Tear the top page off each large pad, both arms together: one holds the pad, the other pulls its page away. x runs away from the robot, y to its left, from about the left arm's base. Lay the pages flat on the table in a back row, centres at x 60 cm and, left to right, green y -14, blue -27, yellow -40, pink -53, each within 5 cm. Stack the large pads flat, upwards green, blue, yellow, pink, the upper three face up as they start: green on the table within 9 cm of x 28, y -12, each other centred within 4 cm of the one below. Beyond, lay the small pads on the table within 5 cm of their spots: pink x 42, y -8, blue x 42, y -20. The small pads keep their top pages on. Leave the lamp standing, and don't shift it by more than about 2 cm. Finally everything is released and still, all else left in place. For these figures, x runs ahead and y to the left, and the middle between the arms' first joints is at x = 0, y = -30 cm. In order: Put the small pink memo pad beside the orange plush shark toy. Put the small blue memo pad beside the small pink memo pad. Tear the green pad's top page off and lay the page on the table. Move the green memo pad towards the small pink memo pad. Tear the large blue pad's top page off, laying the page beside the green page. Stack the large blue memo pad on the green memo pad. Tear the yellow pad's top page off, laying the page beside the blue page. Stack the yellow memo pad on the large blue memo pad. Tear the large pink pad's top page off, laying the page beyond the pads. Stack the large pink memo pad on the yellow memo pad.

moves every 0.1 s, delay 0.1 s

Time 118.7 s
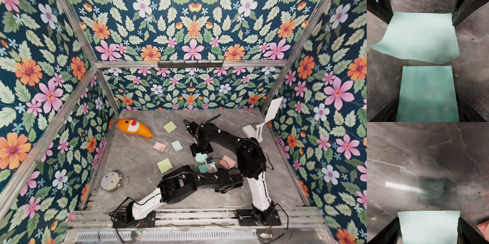C550 R525709366499600498597502523074 L532721345476572565594501533077

L499502498499500500494
L499503498499500500494
L499502498499500500494
L499502498499500500495
L499502498499500500507
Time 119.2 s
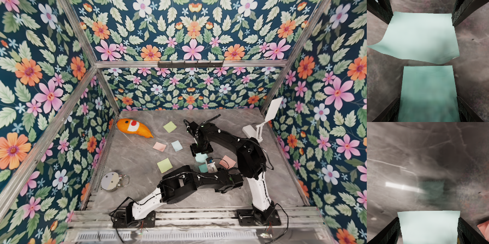C550 R525709366499600498597502523074 L532721345476572565594501533073

L499501498
L499499498
L499494497
L500489496
L500486495
L500483495
L500483495
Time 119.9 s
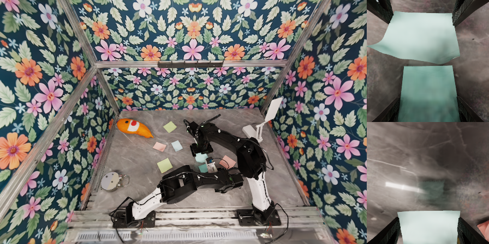C550 R525709366499600498597502523074 L532721344476572565594502534073

L500484496
L501484497
L501484497
L501484497
L501484497
L502484498
